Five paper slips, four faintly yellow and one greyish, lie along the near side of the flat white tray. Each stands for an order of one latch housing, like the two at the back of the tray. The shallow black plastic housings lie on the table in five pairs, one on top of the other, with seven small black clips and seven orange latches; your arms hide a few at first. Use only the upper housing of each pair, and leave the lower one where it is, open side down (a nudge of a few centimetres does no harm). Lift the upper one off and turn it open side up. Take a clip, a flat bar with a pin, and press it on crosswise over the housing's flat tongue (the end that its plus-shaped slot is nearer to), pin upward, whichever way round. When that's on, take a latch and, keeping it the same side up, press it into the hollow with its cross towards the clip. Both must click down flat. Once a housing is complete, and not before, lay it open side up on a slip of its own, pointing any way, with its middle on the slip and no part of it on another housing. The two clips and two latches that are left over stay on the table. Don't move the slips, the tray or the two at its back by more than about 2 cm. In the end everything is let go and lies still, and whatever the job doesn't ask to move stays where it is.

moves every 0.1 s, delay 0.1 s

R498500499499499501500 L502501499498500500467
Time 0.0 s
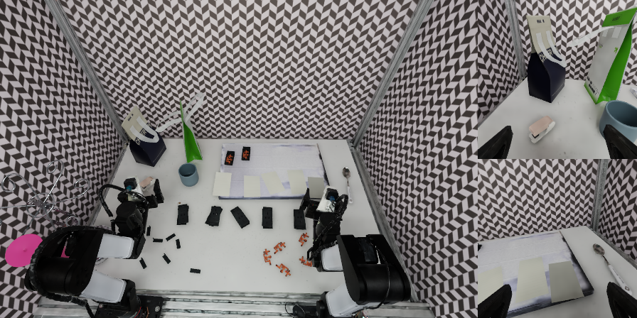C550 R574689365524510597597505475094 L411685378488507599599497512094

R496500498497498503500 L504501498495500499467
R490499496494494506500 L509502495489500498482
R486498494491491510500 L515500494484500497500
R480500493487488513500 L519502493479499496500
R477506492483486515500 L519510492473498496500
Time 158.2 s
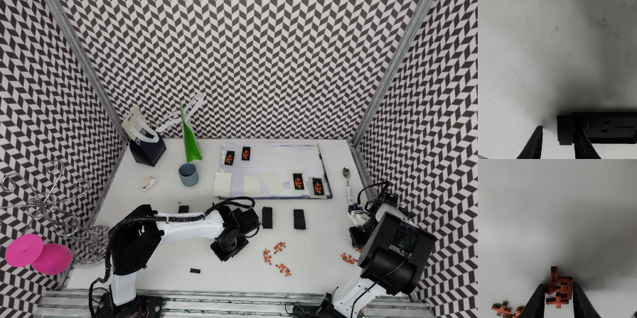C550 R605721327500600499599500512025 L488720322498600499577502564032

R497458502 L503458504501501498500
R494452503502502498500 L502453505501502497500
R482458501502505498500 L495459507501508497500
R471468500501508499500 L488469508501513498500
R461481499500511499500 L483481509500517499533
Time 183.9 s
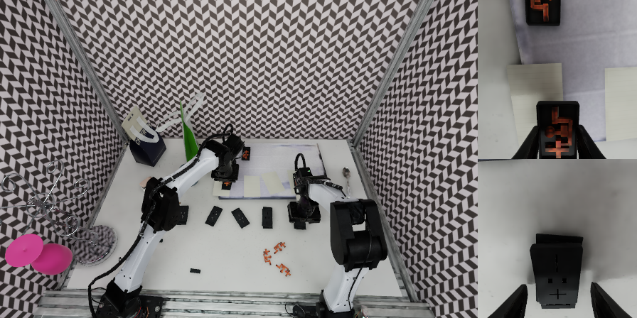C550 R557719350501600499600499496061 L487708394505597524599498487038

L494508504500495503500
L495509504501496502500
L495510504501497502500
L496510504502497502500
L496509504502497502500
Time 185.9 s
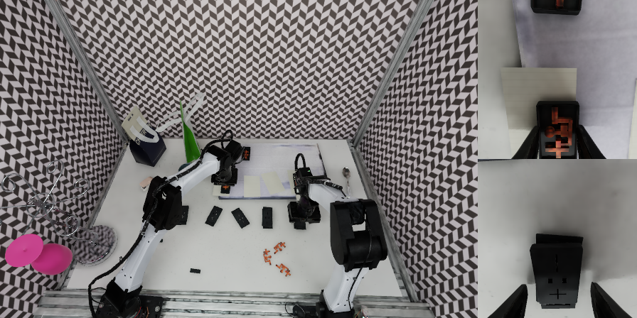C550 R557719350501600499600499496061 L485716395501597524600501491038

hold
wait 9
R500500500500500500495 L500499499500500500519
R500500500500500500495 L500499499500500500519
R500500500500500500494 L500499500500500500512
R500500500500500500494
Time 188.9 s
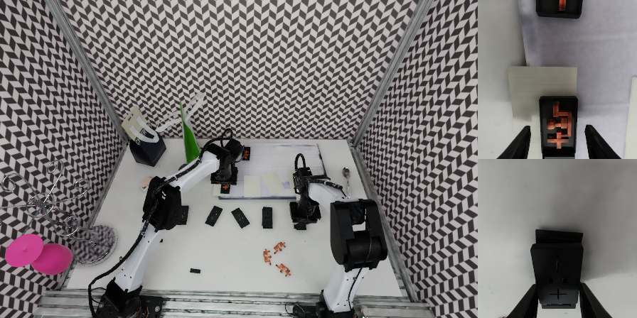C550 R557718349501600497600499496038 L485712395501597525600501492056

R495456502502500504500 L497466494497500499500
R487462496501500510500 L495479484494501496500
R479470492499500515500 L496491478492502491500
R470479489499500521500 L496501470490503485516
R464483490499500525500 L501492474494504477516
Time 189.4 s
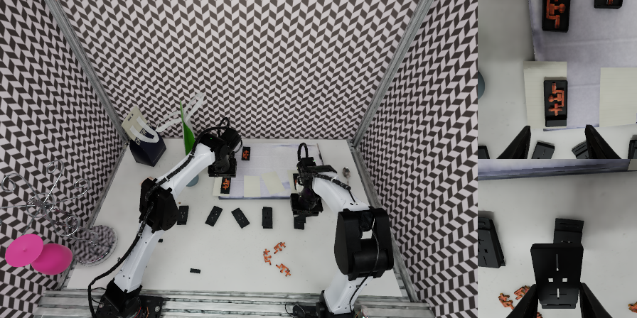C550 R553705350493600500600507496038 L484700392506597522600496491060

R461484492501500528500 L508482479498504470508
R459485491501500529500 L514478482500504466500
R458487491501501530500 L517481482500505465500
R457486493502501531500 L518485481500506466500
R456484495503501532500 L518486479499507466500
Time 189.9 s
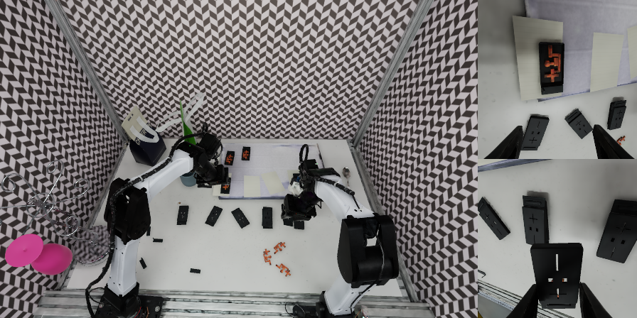C550 R540701345463593499593537495038 L480698380534593513594467493072

R455482497503501532500 L517485479499507466500
R455481498504501532500 L516482478500506465500
R455480498504501532500 L516480478500506465500
R454479497504501533500 L515478477500506465500
R453477498505500533500 L515477478500506464500
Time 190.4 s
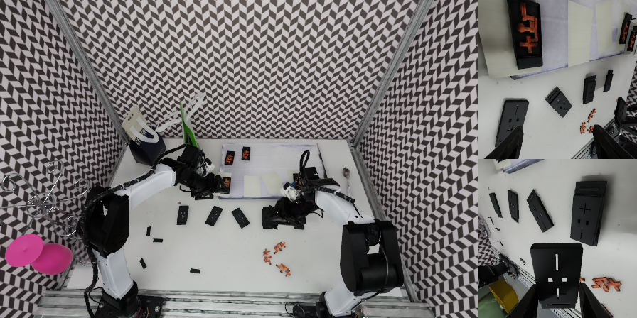C550 R527698342434575502575566491038 L481697369564577506577436495072

R454476499505500534500 L513477476499506464500
R455475500506500534500 L512476475499507464500
R456473501506500534500 L511474475500507464500
R456471501507500534500 L510473475501507464500
R459468503508500533500 L509472476501507466500
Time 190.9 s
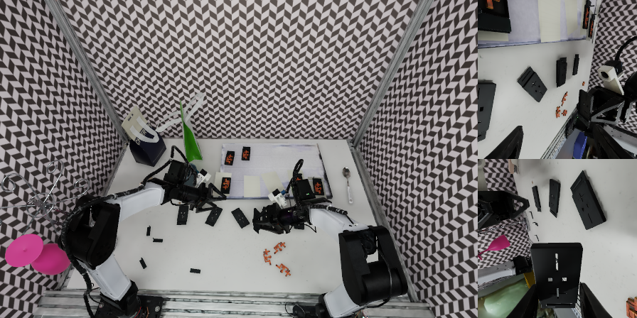C550 R511697339413548505548587489038 L482695359587550500550413500072

R463467505509500530500 L508471479502507468500
R469465507510499527500 L506471483504507472500
R473467507510499524500 L504472485505506476500
R478473504509499520500 L503474487505506480500
R483476502508499517500 L502479488505505483500
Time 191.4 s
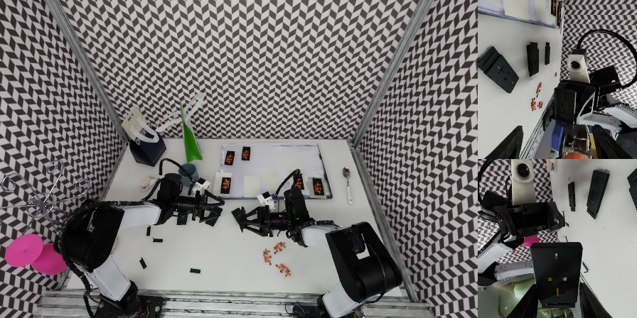C550 R500693338403522509521597489038 L484691352598522497522403504072

R486476501509499514500 L501485488504505485500
R488479500509499513500 L500492487502505488500
R491483499508499510500 L500495488502505491500
R491487499507499509500 L500493488503505491500
R491488499507500509500 L500494487503505491500
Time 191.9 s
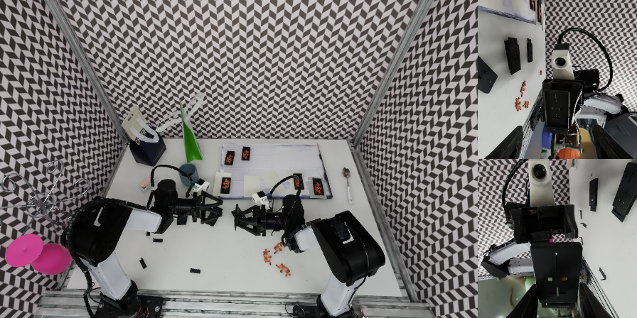C550 R495688339401508509508599492038 L484687350600508497508400504072

R492490498506500507500 L499498487502505493500
R495492498506500506500 L499499489502504495500
R498491499506501504500 L499497491503504496500
R499494500506501503500 L499500491503504498500
R499496500505501502500 L499503491502503499500
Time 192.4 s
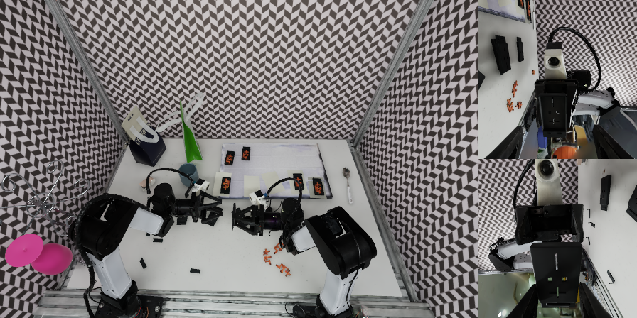C550 R493686338400503508502600494038 L484685349600501496501400503072

R499497499504500502500 L499505491502503499500
R499498499504500502500 L499505493501503499500
L499503496
L499500498
L500498499
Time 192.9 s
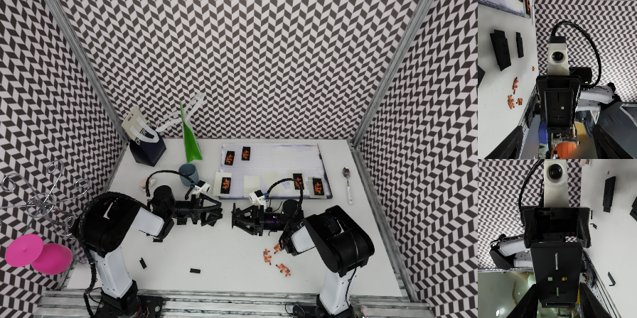C550 R493686338400501508500600497038 L484686347600500493501400502072

hold
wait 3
L503500500
L507500501
L515499501
L521498502
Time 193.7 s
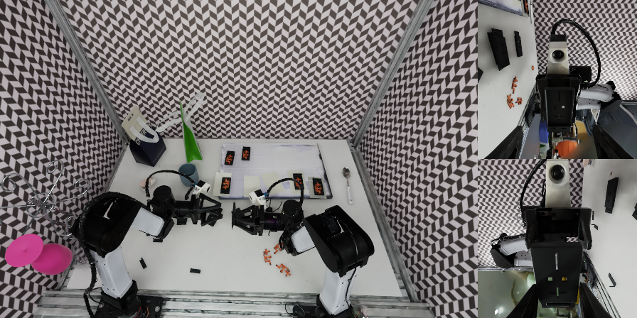C550 R493685338400500508500600499038 L484686346600500492500400502072

L520498504
L518499507
L516501508499497501500
L516502507499497501500
L515501506
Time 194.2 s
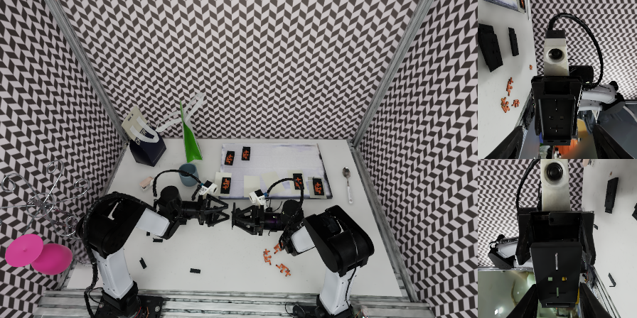C550 R493685338400500508500600498038 L490685345600500490500400501072

L513501506
L513501506
L513501506
L512501506
L509501506
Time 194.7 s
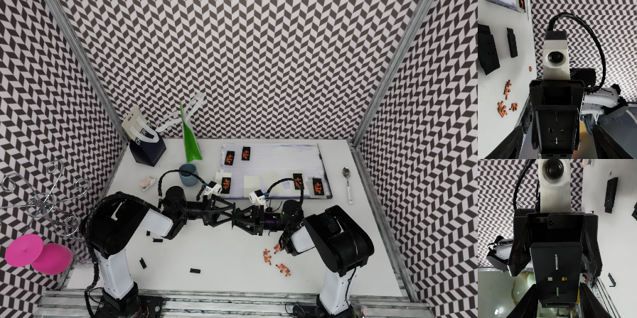C550 R493685338400500508500600498038 L494685345600500491500400502072

L506501506
L505501506
L505501505
L504500504
L503500502
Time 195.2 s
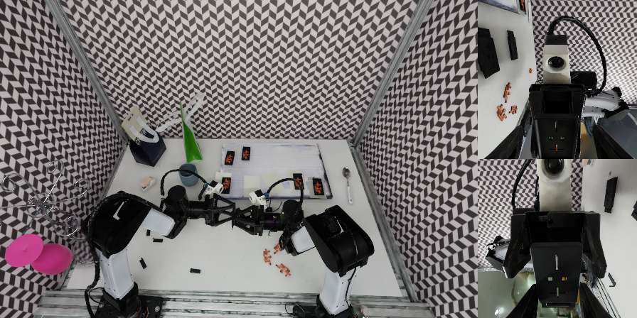C550 R493686338400500508500600498038 L495685346600500492501400502072

hold
hold
hold
hold
L500500500500500500495
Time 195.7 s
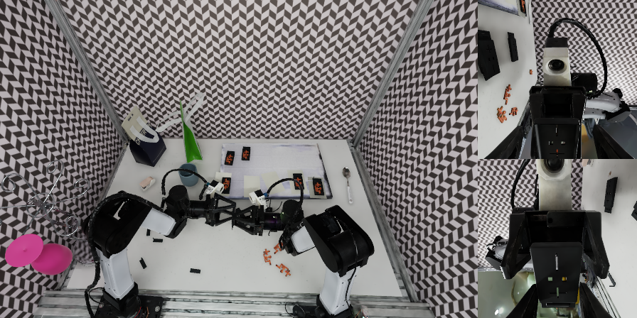C550 R493686338400500508500600498038 L496686346600501493501400502072

L500500500500500500495
L500500500500500500494
L500500500500500500494
L500500500500500500494
L500500500500500500494
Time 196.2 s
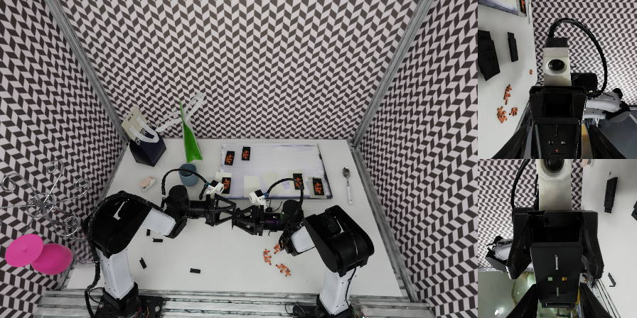C550 R493686338400500508500600498038 L496686346600501493501400502062

L500500500500500500494
L500500500500500500494
L500500500500500500494
L500500500500500500494
L500500500500500500494
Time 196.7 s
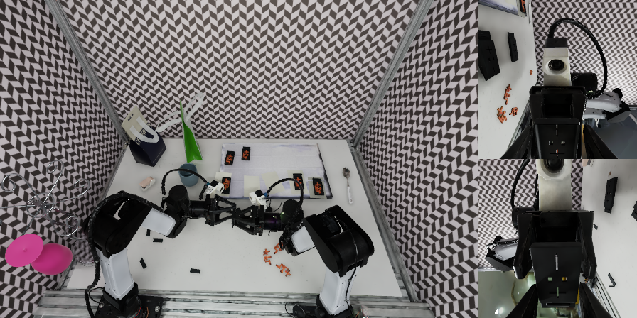C550 R493686338400500508500600498038 L496686346600501493501400502051

L500500500500500500494
L500500500500500500494
L500500500500500500494
L500500500500500500494
L500500500500500500494
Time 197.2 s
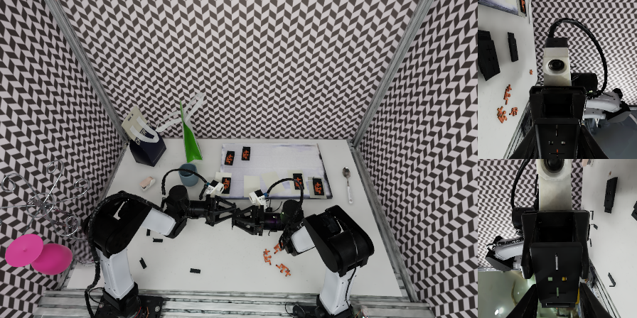C550 R493686338400500508500600498038 L496686346600501493501400502041

L500499500501500500494
L500498500501500500494
L500498500501500500495
L500499500501500500495
R500500500500500500523 L500498500501500500507
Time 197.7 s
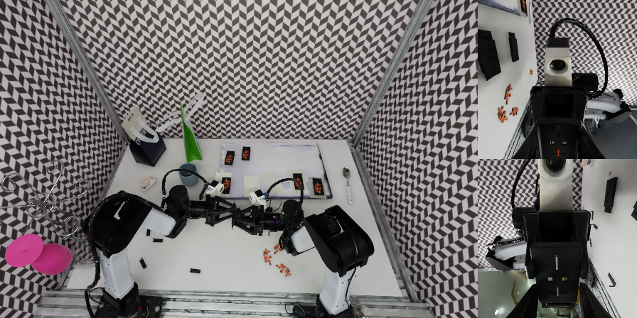C550 R493686338400500508500600498038 L496686346600501493501400502038

R500500500500500500523
R500500500500500500514
L499498499
L499497499
L499497499
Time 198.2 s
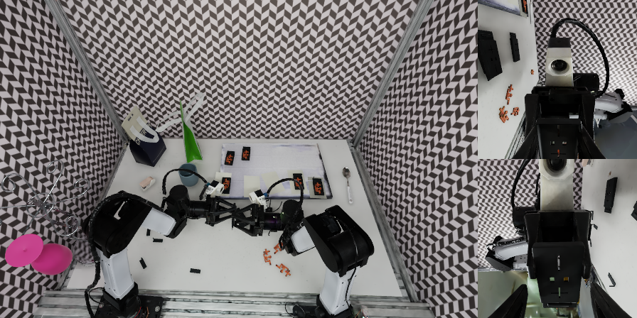C550 R493686338400500508500600498061 L496686347600502493502400502038

R504500500 L495497500
R507500500 L491497500
R519500499 L484498500501501500500
R528500498 L479500499502502500500
R536500497501499498500 L480504496505506503500
R537497494504496498500 L485507492508510505500
R533496489507493495500 L492510487512515507500
R530499486509490492500 L495510487515518508500
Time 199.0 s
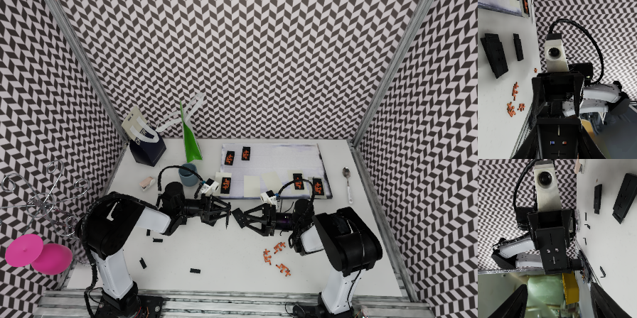C550 R504687339401503510502600496061 L491686347599505489504400495038

R531505483509487488500 L495513487517520509500
R534510482509485485500 L493517484516520510500
R543518478508484481500 L491521480514521511500
R554518470510482477500 L489523475513522512500
R563516463512478474500 L489524473514523513500
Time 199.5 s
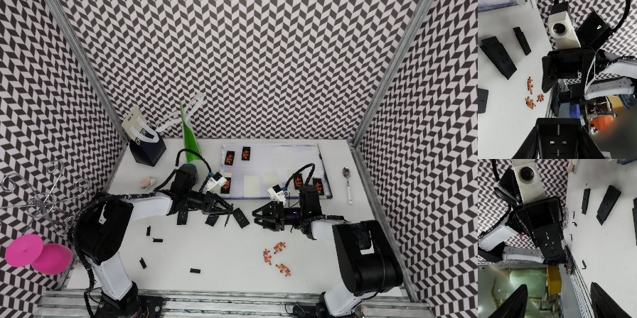C550 R511689341401514505515599508061 L493687347594519473510406467038

R571512456514475471500 L489528472513523514500
R564503453512475474495 L488527473507518512500
R554495450509474480495 L489522474501513509500
R556492446508471479494 L489519477501512509500
R557493446508470479494 L492518482506514510500
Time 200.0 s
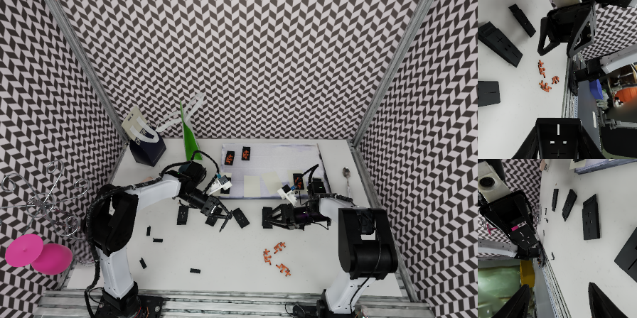C550 R524698342407537503536591520056 L491691343584536460511416447038

R557495448507470478494 L495517484510517511500
R552499452506473479494 L495519482511518512500
R544503458504476480495 L493521481511518513500
R542504465505479481500 L492522482511518514500
R543502473508481481500 L491522484512518514500
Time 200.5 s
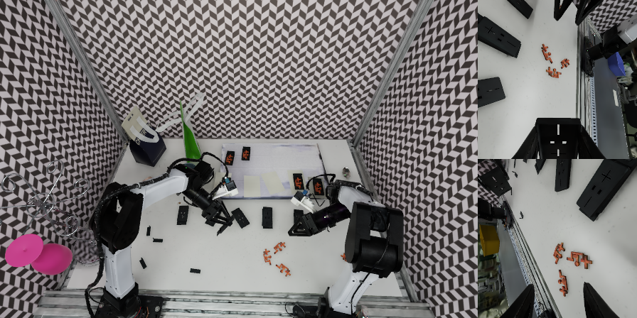C550 R544701330424563485553574543046 L491694339571553454506431428038

R545500477510483480500 L491521485512518514500
R544500478510483480500 L491521485512518514500
R544501479509484480500 L491521486512518515500
R544504480509484480500 L491521486512518515500
R544506480509484480500 L490521487513518515500
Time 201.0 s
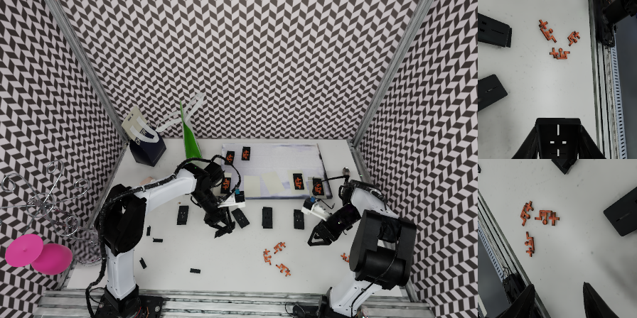C550 R561704325447583483560551562046 L491699336553572456495451413038

R543507479509484480500 L489521487513517515500
R543507480509484480500 L489520488513517515500
R544507481510484480500 L490518489514517515500
R544507482510484480500 L490516490515517514500
R542507483509485481500 L490514491515517514500
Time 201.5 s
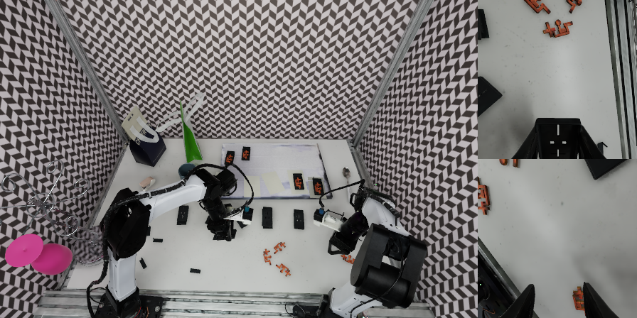C550 R578708320474596489558525578046 L490705332532588464479469407038

R540507486509485482500 L490513493516516513500
R533505488508487484500 L489512493517516513500
R528504489506488487500 L489511493517516512500
R519501491504491490500 L488511492517517513500
R513500493503493494500 L488510493517517513500
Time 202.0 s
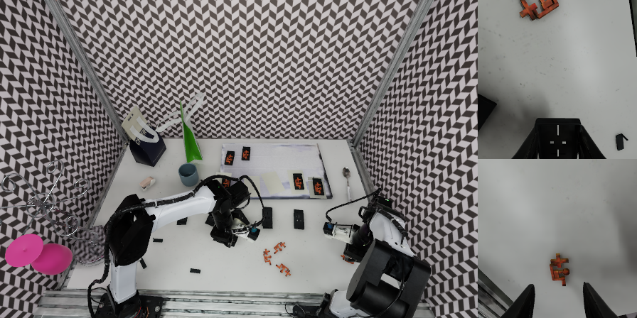C550 R592711317496600498549504587046 L491709329513597481460488409038

R505499493501496497500 L488511495516514512500
R501499492 L487511495514512511500
R498498492 L487514498510507508500
R497498491 L489515500506504506500
R496498491 L490516500503502504500
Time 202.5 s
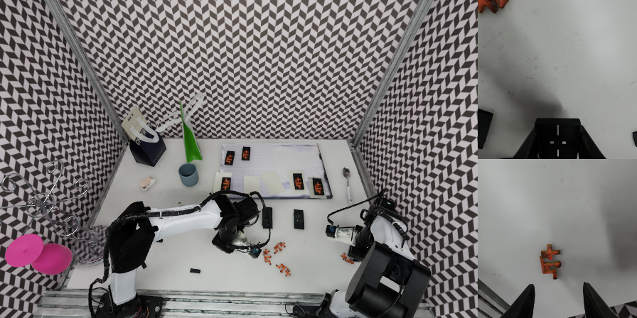C550 R595712317502600501545499589046 L490713327502600499445500417038

R496498490 L491512499501500503500
R496498491 L491513496499500503500
R496499492 L491513495498500503500
R497500495 L491513494497500504500
R497501496 L491514494497499504500
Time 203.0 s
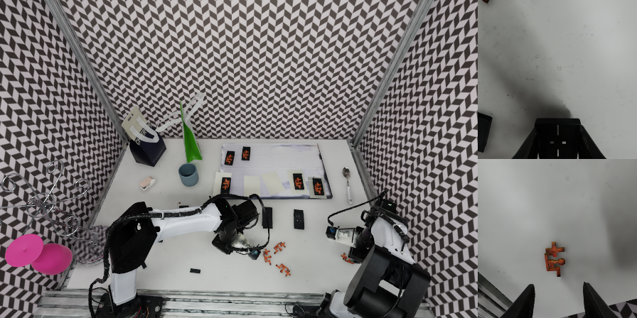C550 R595711315501600500545499589046 L490716328502600503443503418038

R498500498 L490515494497499504500
L489517493497499505500
L489517493496499505500
L489514493496499505500
L489514493496499506500
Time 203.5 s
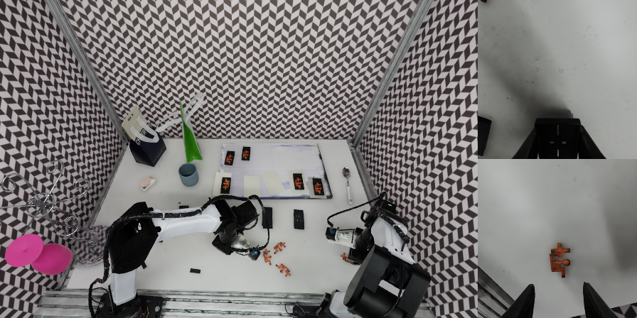C550 R594711314500600499545501589046 L490717329504600503443505418038

L488514492496499506500
L487514492496499506500
L487514492495499506500
L487513492495499507500
L489511493496499506500
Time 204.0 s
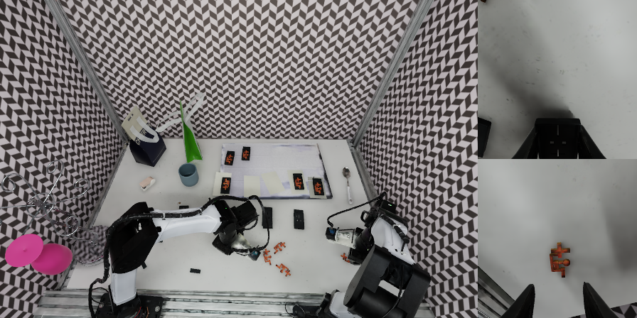C550 R594711314500600499545501589046 L490718328503600503443505418038

L491508494497499505500
L494503495498499503500
L497501498
hold
hold
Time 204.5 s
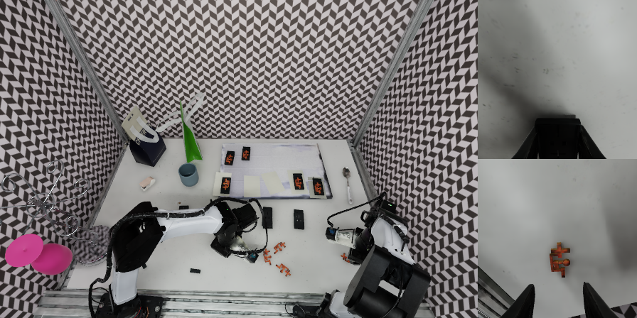C550 R594711314500600499545501589046 L488721327499600501443500418038

hold
hold
hold
L501499500500500499517
L501499500500500499517
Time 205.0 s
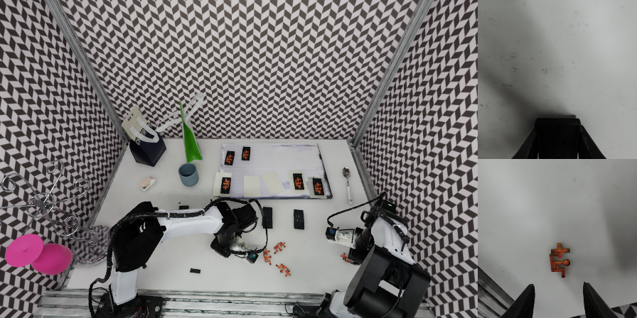C550 R594711314500600499545501589046 L487721327498600500443499418041

L501500501501500499511
L504500505
L504500505502499498500
L504500505502499498500
R501504501500499500500 L504497505502500498500
R502508502500497500500 L505493506502500497500
R502516502500496500500 L505481506502500497500
R501523501499496500500 L505470506502500497500
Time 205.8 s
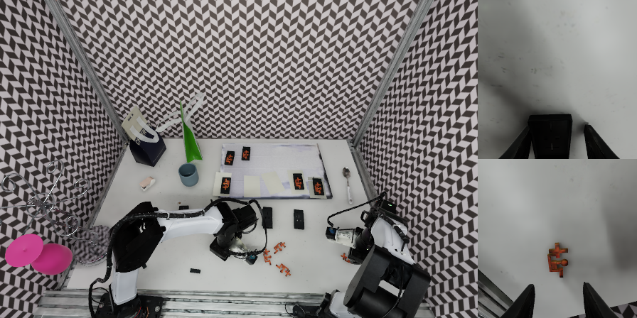C550 R595712315501600500545499589046 L486721325496600498443496418054

R500524500499497501500 L502460504503498497500
R501521501 L498454502503497497500
R502516502 L487459494503493497500
R502514502 L480467489503491497500
R501513500 L471480483502487498495
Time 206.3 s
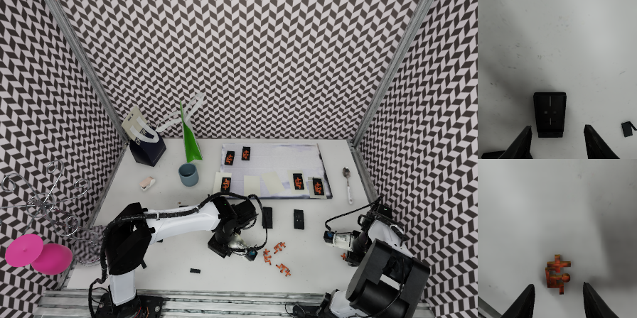C550 R595718315501600500543499590046 L485711325497600499447497415054

R500511500 L464492478502485499495
R500509499 L469497480502485499494
R500508499 L474498483503485497494
R499507498 L481497487504485495494
R498507497 L482497488504486495494
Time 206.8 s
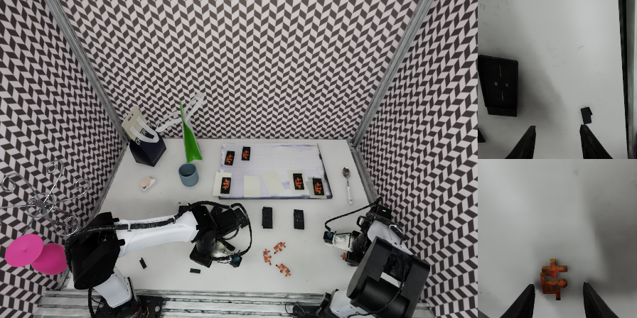C550 R595720316502600501543498590046 L470711316494600497462495408045

R498506497 L488496492504489495494
R498506497 L492495494504491495494
R499505498 L494496496504492495500
R499503498 L494496496504494495500
L496496497504495495500
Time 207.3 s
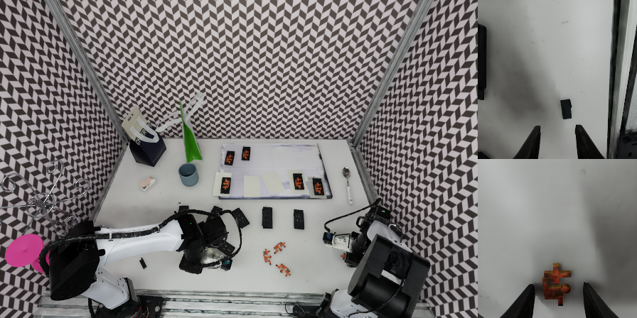C550 R595721315500600500542500591046 L462712311494600497475496403036

L498496498504496495500
L499495499504496496500
L499495500503497496500
L498495500503497496500
L498496500503497496500
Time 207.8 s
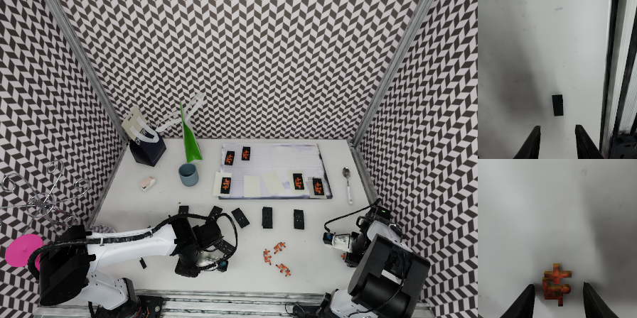C550 R595721315500600500542500591046 L459712309495600497480497402036

L500496501503498496500
L503495502503499496500
L504495503503499496500
L504495503503500496500
L504495503503500496500
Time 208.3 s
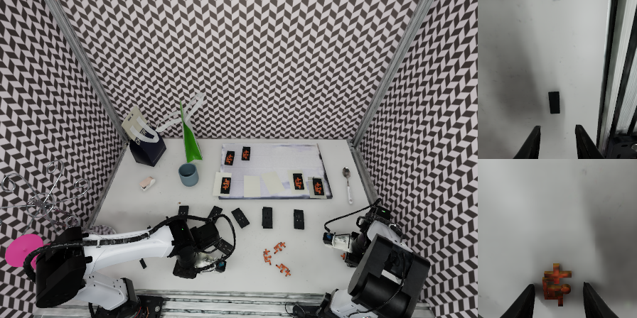C550 R595721315500600500542500591046 L458713308495600497482496402036

L504495503503500496500
L504495503503500496500
L503497502502500498500
hold
hold
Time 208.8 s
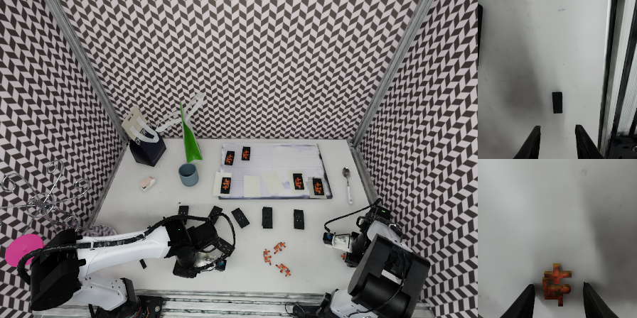C550 R595721315500600500542500591046 L459711309499600500482499402036

hold
hold
L499505501500499500500
L499509501500498500500
L498515500
L499517501500497500500
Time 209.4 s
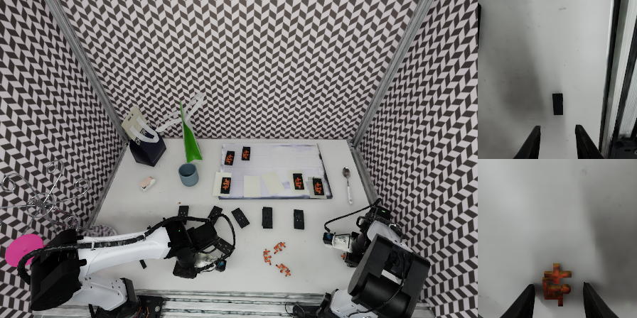C550 R595721315500600500542500591046 L459713309499600500483500401036

L500517502500497500500
L501515502
L501513503
L501511502
L500511502
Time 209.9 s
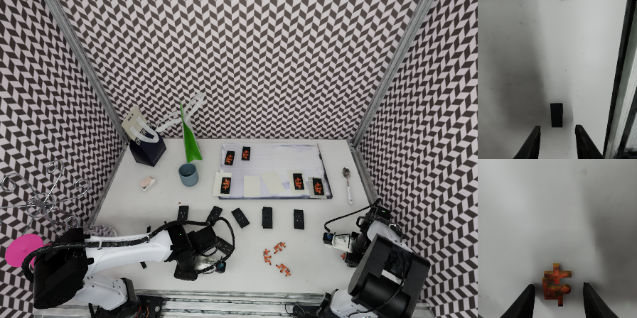C550 R595721315500600500542500591046 L459717309500600501485501401036

L500511502
L499511502
L499509501
L499507501
L499505501
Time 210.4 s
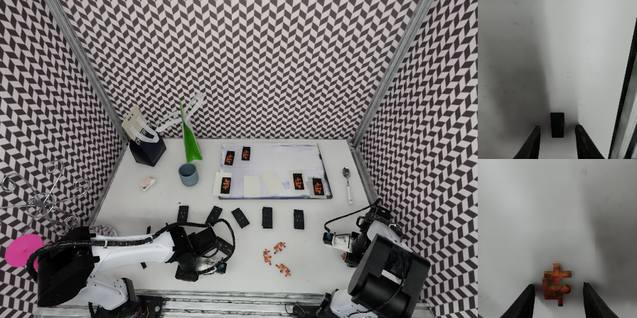C550 R595721315500600500542500591046 L459720309500600501485501401036

L498504501
L497504501
L497504500
L498504500
L499502500
